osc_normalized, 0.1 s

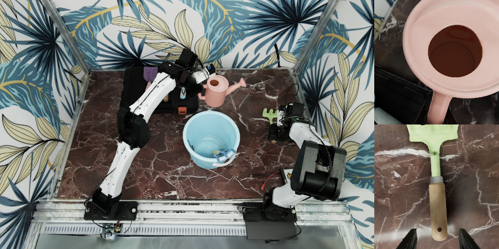R 313 -378 53, 36 -5 -93, -12 -99 0, 48. L 492 -46 151, 30 -48 -83, -91 -42 -9, 16. Camera -141 -10 940, 50 2 -87, 1 -100 -2

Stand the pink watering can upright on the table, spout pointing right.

[0.000, 0.000, 0.000, 0.000, 0.000, 0.000, -0.02, 0.000, 0.000, 0.005, 0.000, 0.000, 0.000, 1.00]
